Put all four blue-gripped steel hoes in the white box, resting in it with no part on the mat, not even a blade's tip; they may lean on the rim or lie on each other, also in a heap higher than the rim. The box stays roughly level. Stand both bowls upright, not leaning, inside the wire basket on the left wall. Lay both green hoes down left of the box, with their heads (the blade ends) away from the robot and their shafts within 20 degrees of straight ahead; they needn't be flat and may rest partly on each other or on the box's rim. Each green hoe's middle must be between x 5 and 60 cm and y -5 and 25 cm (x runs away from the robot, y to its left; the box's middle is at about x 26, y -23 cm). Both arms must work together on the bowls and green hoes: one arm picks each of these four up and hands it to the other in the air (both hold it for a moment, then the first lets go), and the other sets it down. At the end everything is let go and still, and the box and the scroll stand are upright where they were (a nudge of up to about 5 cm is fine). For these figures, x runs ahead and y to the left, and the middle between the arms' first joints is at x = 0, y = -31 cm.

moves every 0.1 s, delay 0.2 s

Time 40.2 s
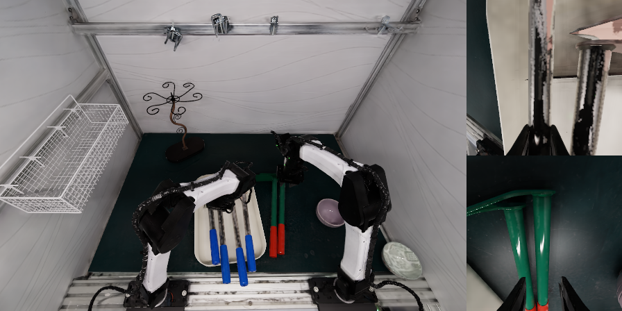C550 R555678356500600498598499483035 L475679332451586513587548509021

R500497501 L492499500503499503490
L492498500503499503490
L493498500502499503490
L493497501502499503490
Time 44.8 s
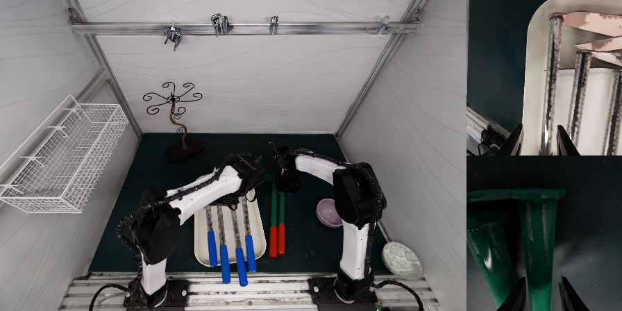C550 R555694355500600499599499483035 L479661331452585523588545517034

hold
hold
hold
hold
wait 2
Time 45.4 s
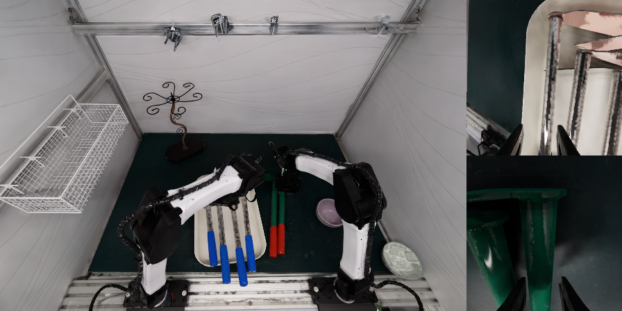C550 R555694355500600499599500483035 L479661331452585522587545517034

R500499501501500500474 L515494505509511493527
R500499501501500500474 L530487509518521486527
R501499500501500499486 L537474498526531480515
R502500500500500499487 L537459489532536477500
R502500500500500499488 L535457478531534477500
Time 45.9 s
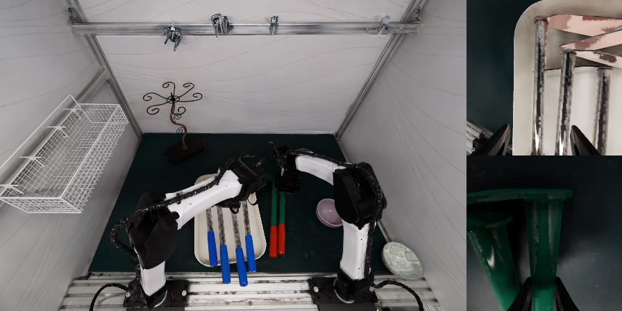C550 R555694355499600499599501483023 L484662330461586532592538511061

R502499500500500499488 L536462471529531479500
R507483489495500497490 L547477474521523487500
R512466478489500495490 L558489479514517493500
R510439484490502496490 L554494491509509497500
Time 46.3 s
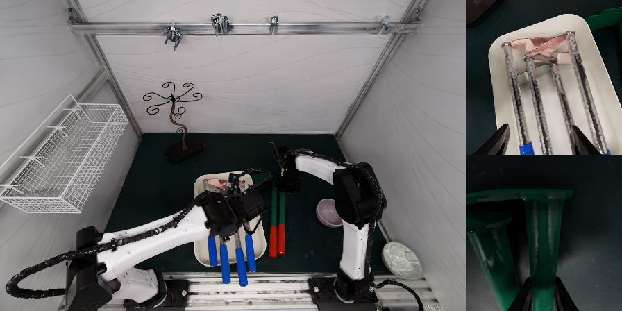C550 R555694355499600499599501483023 L493652320494580559598518486061

R506416491493505498490 L544495498507504497500
R484406505502508504490 L524490504506500496500
R465407513510511509490 L510488506506499495500
R444430497509511512490 L503489506505499496500
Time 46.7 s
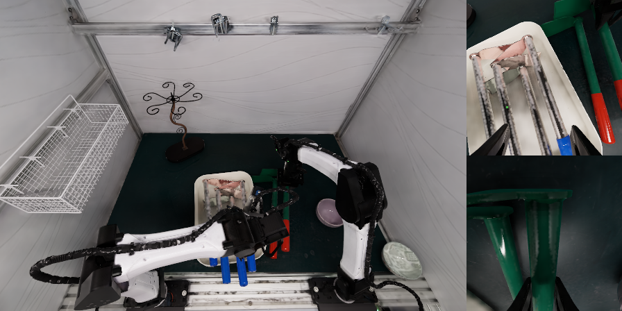C550 R556680356503600494598496481023 L510652313507576565594517470061

R426454479506509513490 L502491505505499497500
R420473464502506512490 L501491505504499497500
R422476463502504513490 L501491505504499497500
R441476475503504512490 L501492504504499497500
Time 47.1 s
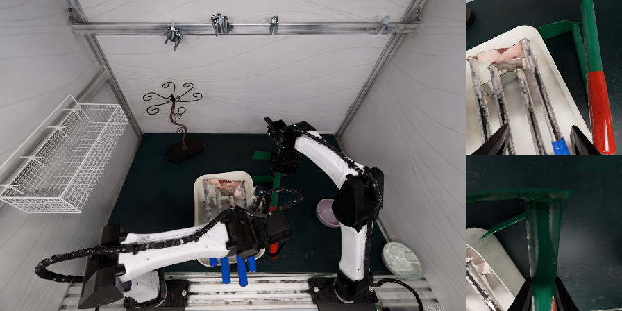C550 R542664358497600505597504475023 L512652313508575566594516471061

R458475485504505511490 L501493503503499498500
R474475495505505510490 L506503512502501497500
R484475502506505509490 L511514522502502496500
R487475505506503509490 L509523525501502498500
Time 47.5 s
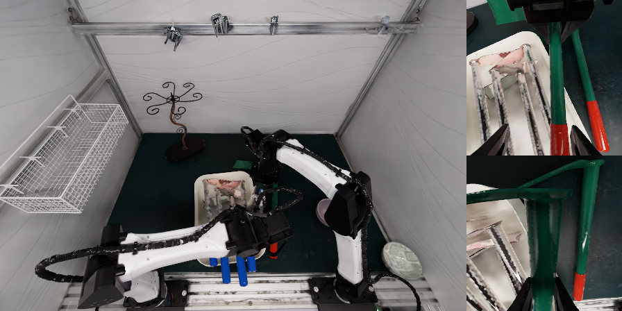C550 R525664347493600502597507475023 L512650314509572568595515472061

R488475504506502508490 L504530524
R489475503505501508490 L504529517498502503500
R489475503505501508490 L505527511496503503500
R490477503505501507490 L504523507496503503500
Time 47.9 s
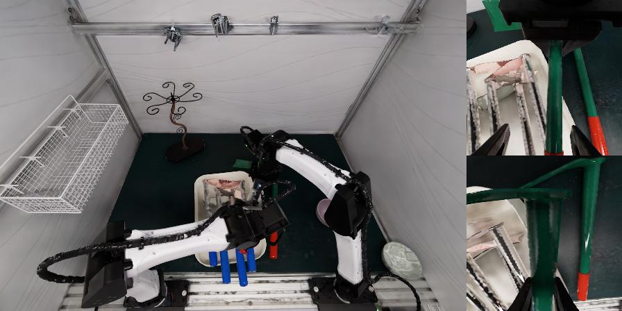C550 R524663348492600503596508473022 L513653322510569571596512474061

R492481501504500506490 L501522504496503503500
R494489500502500504490 L500520501496503504500
R495497499 L501518499495503504500
R497503500 L501517498495503503500
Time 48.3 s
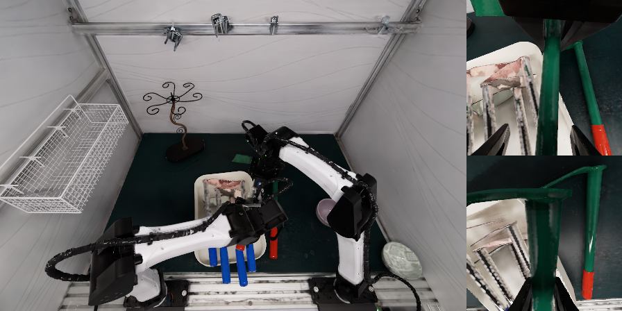C550 R523658349488599507595514472022 L514656325510569572596512475061

R498504500 L501516498495503503500
R500504501 L500515498495503503500
R500504501 L500515498495503503500
R500504501 L499514498496502503500
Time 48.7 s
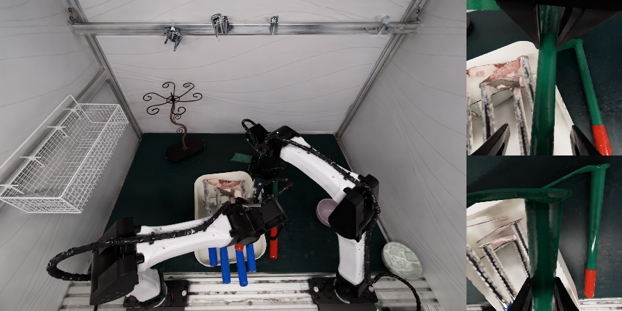C550 R522656348485599508595516472022 L514657325510569571596513474061

R500504501 L500510498497502502500
R500504501 L500505498
R500504501
R500504501
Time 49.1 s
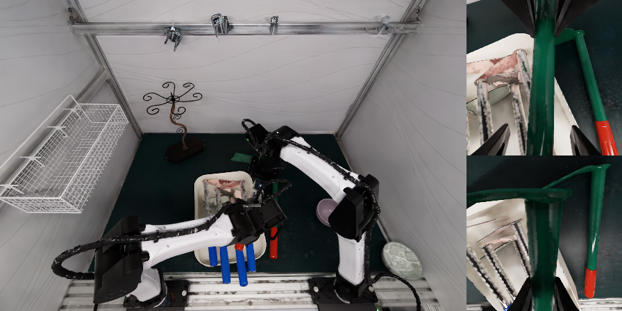C550 R522656348485599508595516472022 L514660325510572569595514472061

R500504500
R500504500
R500504500
R500504500
R501503500
R501502500
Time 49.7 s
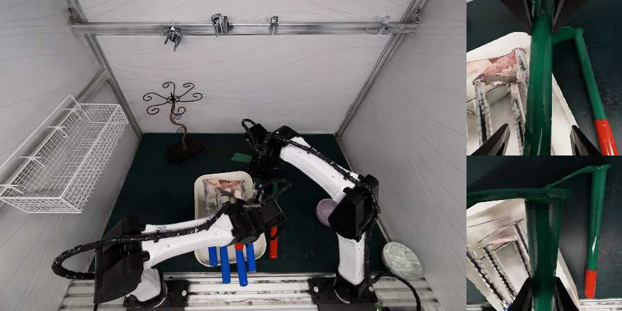C550 R522657348485599508595516472022 L514661324510573568595514471061

hold
hold
hold
L500499500501499500460
L499499500501499500460
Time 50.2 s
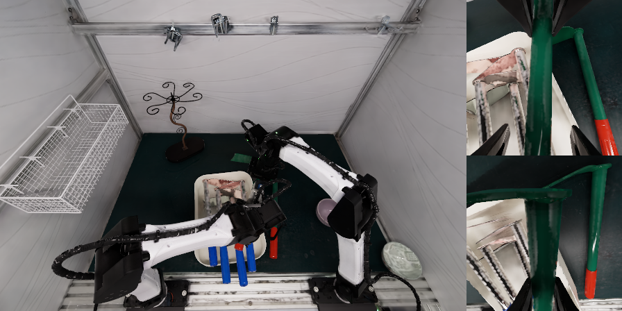C550 R522657349486599507595516472022 L514661324510573568595514471061

L500499501501499500465
L500499500501500500486
L500499500501500500487
L500499500500500500487
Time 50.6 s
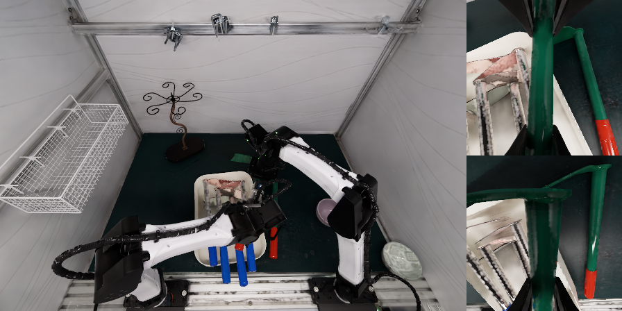C550 R522657349486599507595516472022 L514661324510573568595514471022

hold
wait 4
R500500500500500500523
R500500500500500500523
R502483499501496500517
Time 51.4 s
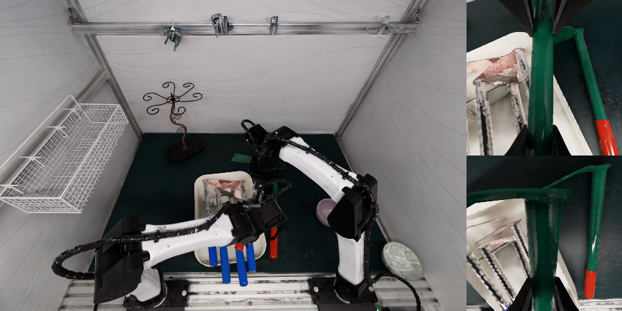C550 R522657349486599507595516472025 L514661324510573568595514471022

R505467498502493500500 L502496503
R529468504504491499500 L504495504503499498490
R554484508503491497500 L504495504503499498490
R566525512498492492500 L490495504502499497490
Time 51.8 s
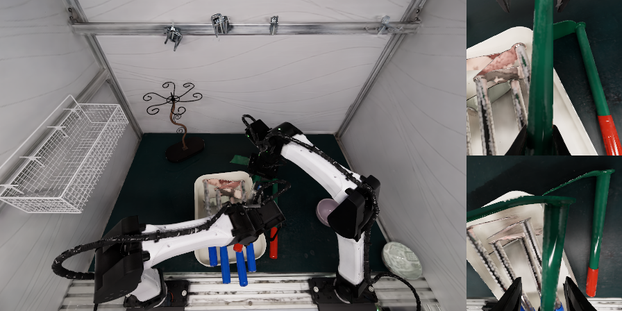C550 R520650350481598511595521476043 L513662323509574566594516470022

R561549517497491491500 L475495506501499497490
R542564512496490492500 L449495506500498497490
R530570507495491493500 L431491507500498496490
R521556503496493495500 L425488506500499494490
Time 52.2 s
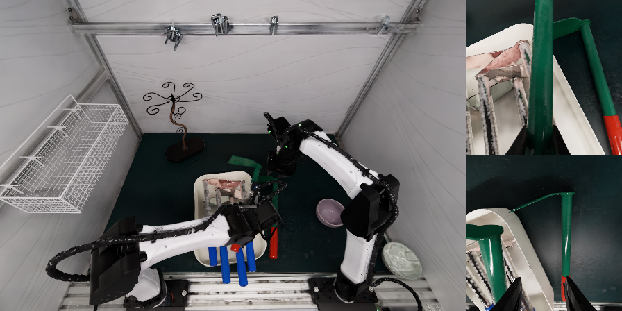C550 R540657354486599507596515478043 L508664324508575566595515472022

R517544502497496496500 L428490505500500494490
R512528502498497497500 L434493505499503494490
R508517501499498497500 L438495505499505494490
R505511500499498497500 L440493508501506493490
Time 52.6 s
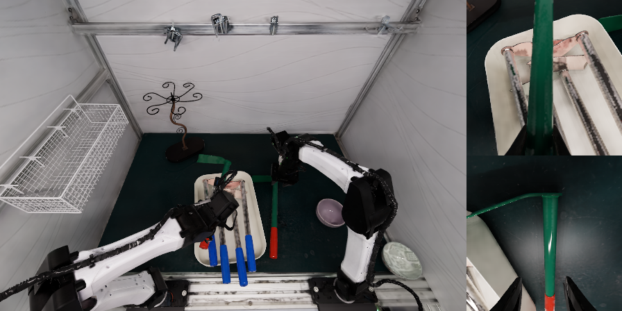C550 R545673353489599502598511483043 L480662326505575566597511481022

R506511498498498497500 L443490510503507492490
R506511496497499496500 L440486517508506493490
R507511495496499496500 L437483525513505494490
R506510496497499496500 L437498526514503496490
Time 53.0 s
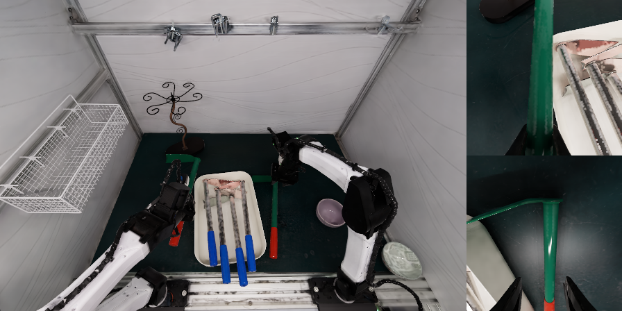C550 R545673355488599503598512484043 L456661328502575566599506490022

R505508496497499497500 L440511528515502499490
R504504496 L462533520511505499490
R502500498 L479547514507508498490
R502500499 L499538511507511496490
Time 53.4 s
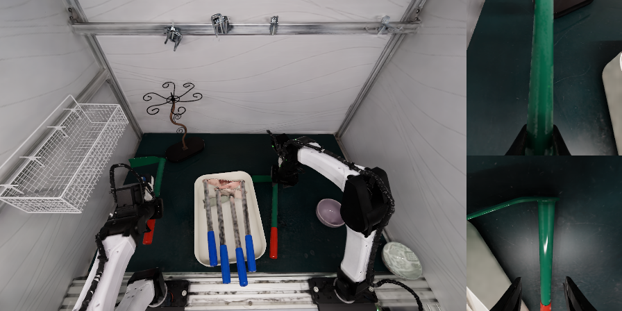C550 R547676354491600501598509485043 L423668331491575565599504510022

L505524512508511496490
L506499519512510498490
L506484525515509499490
L506479525515509499490
